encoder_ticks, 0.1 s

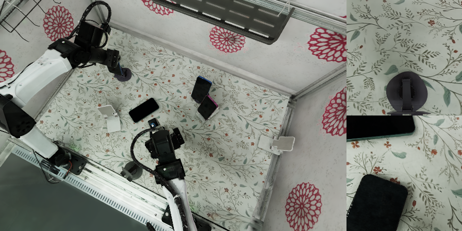R joints 41 79 47 -19 2 -11, 277 -70 121, 51 38 -77, 74 -66 17, 92. L joints -5 108 95 -43 -9 -9, 484 288 187, 56 10 -82, 13 -99 -4, 71. Camera 161 -170 853, 27 13 -95, 43 -90 0
2510,2950,2577,1826,2069,1922,92,1991,3278,3123,1559,1943,1941,71

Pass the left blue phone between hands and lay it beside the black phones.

2553,2922,2527,1958,2137,1946,93,1979,3261,3213,1431,1960,1863,56
